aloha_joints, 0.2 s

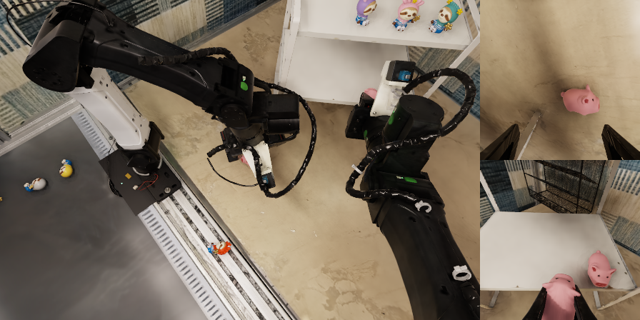R joints 40 99 67 11 -3 -2, 402 40 210, 68 64 -35, 69 -73 1, 25. L joints -43 79 51 -50 -12 71, 215 150 74, 27 1 -96, -89 38 -24, 81. Camera -22 -80 700, 27 33 -91, 78 -63 0
[-0.759, 1.381, 0.888, -0.873, -0.202, 1.232, 0.86, 0.699, 1.721, 1.177, 0.197, -0.051, -0.040, 0.27]

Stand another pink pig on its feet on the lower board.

[-0.761, 1.388, 0.866, -0.885, -0.198, 1.237, 0.87, 0.699, 1.715, 1.175, 0.205, -0.052, -0.042, 0.23]
